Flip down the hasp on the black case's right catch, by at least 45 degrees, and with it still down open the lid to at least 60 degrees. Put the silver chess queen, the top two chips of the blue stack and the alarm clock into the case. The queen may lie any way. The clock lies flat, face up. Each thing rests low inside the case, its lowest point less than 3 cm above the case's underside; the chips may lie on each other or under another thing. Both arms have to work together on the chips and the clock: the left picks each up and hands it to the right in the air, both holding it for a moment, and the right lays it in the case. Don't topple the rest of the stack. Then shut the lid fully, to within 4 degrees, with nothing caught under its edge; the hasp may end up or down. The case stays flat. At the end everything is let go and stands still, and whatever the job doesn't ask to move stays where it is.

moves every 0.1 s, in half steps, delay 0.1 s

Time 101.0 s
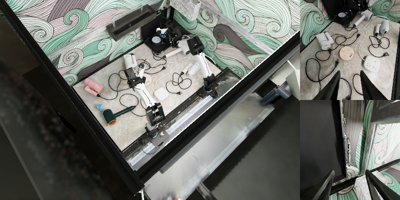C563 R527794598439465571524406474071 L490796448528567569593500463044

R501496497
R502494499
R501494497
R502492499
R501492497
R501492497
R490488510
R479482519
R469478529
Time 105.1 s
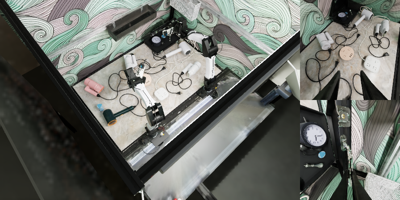C563 R542799579442543569472410533009 L490796448528567569593500463044

R549596444450498459491
R545596449451500461491
R538588459455500463491
R530584470459500465491
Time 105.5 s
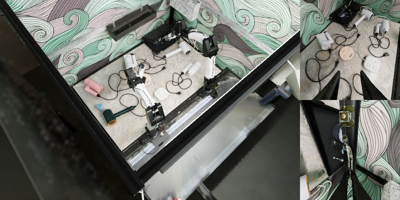C563 R548814572454571554454429554009 L490796448528567569593500463044

R523578474461500468491
R519568482466500472491
R514558485469500476491
R510540490475500481491
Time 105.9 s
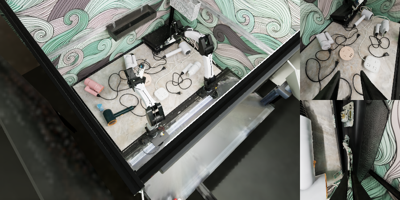C563 R550829569469587538444451566009 L490796448528567569593500463044

R509526492480500485491
R509516492484500487491
R509514492485500489491
R509506492490500492491
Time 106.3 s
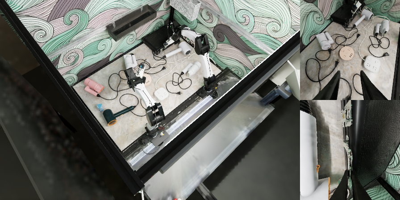C563 R550835569476593529440463571009 L490796448528567569593500463044

R509498492492500496491
R509490492
R509490492
R509490492497500499514
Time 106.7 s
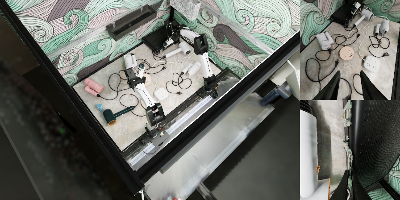C563 R550836569478594527439465571009 L490796448528567569593500463044

R509488492497500499513
R502488499502500503515
R494484509510500510500
R487484516516500516505
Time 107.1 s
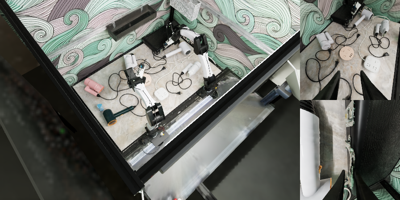C563 R551836569478594526439466572024 L490796448528567569593500463044

R481484522521500520500
R481484522517498517500
R480482521515498514500
R486468515511498512518
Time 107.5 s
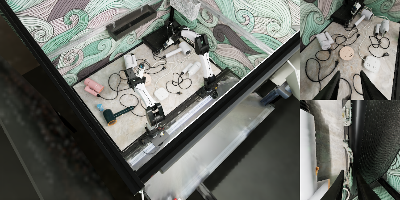C563 R550836571475591532441459569027 L490796448528567569593500463044

R492458503504498509518
R505434489504498509515
R511408478508498512505
R522382465510498515500
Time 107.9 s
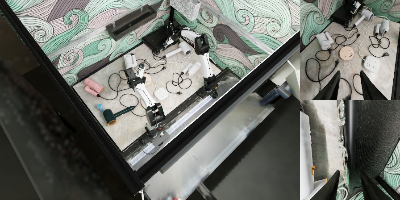C563 R550832570474591533441458569049 L490796448528567569593500463044

R530368455511498516500
R522402465508498512500
R514450478503498508500
R507494485
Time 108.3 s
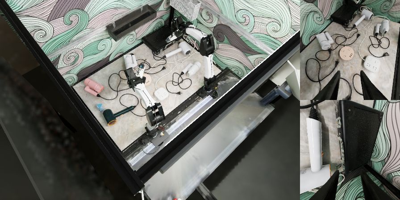C563 R553814566468586540444449565049 L490796448528567569593500463044

R506512488494498502500
R505510489
R503508491
R503504493
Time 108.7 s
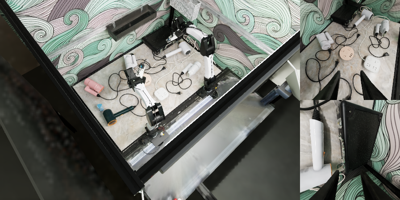C563 R553816565469587538443451566049 L490796448528567569593500463044

R501496497
R498488501
R497486502
R498486504
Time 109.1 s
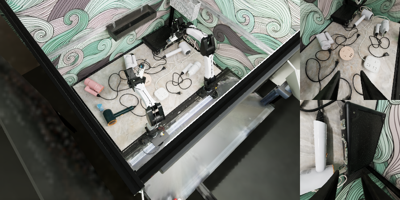C563 R554817564468588536443452567049 L490796448528567569593500463044

R498486504
R499490503
R499494503
hold
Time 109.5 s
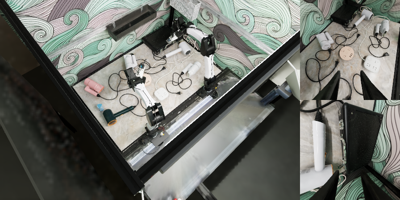C563 R553816565467587537444450566049 L490796448528567569593500463044

hold
hold
hold
hold
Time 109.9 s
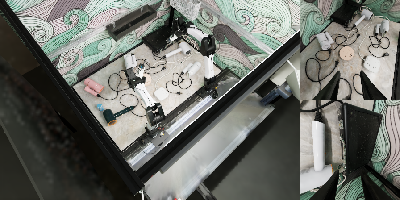C563 R553815565467587537444450566049 L490796448528567569593500463044

hold
hold
hold
hold
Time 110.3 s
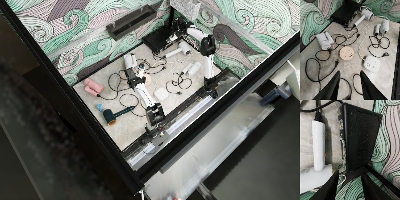C563 R553815565467587537444450566049 L490796448528567569593500463044

hold
hold
hold
hold
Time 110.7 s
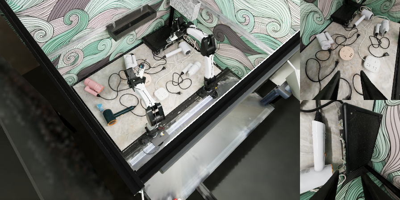C563 R553815565467587537444450566049 L490796448528567569593500463044

done
